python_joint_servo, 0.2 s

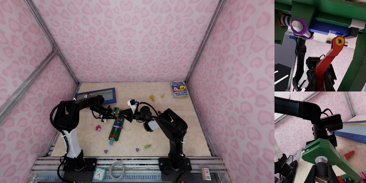R joints 35 109 38 71 -42 31, 295 44 160, 22 98 0, 83 -19 -52, 20. L joints -11 116 75 -64 65 -87, 289 95 103, -29 -87 -41, 95 -21 -23, 12. Camera -114 -80 884, 64 1 -77, 0 -100 -2
right.servo_j([0.616, 1.902, 0.664, 1.240, -0.730, 0.539])
right.gripper.move(0.020)
left.servo_j([-0.188, 2.028, 1.308, -1.114, 1.128, -1.519])
left.gripper.move(0.012)

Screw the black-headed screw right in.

right.servo_j([0.620, 1.916, 0.689, 1.228, -0.743, 1.221])
right.gripper.move(0.017)
left.gripper.move(0.000)
